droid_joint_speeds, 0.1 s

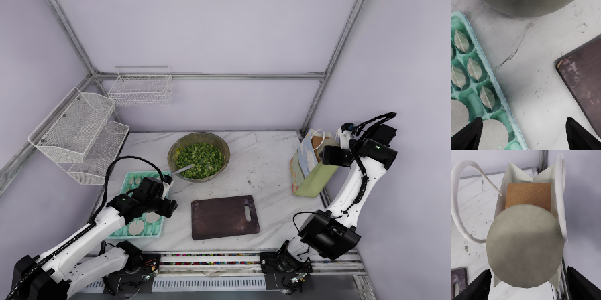R joints -42 85 101 -73 -24 -28, 304 -474 309, 65 -2 -76, -9 -100 -5, 80. L joints -29 56 39 -45 -3 -4, 214 190 104, 44 -20 -88, -42 -91 0, 84. Camera -131 -60 876, 64 -1 -77, -1 -100 0

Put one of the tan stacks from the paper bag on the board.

[-0.01, 0.03, 0.02, 0.01, -0.04, 0.00, 0.14, 0.00, 0.00, 0.00, 0.00, 0.00, 0.00, 0.09]
